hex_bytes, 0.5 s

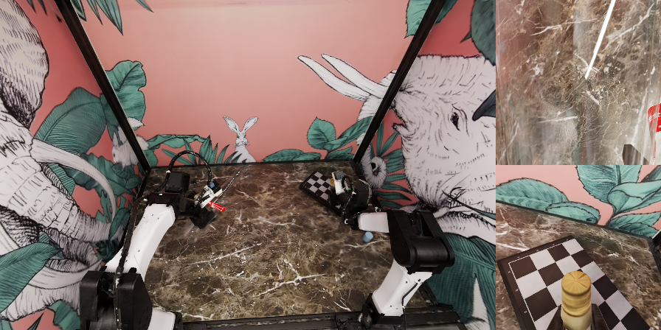R 377 747 587, -6 39 92, 96 -22 15, 21. L -146 675 422, 40 82 41, 65 6 -76, 73. Camera 850, 0 72 70, 100 0 0

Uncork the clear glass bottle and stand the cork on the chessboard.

58091891E8117DA972DB98337C088793FAFB648ABB
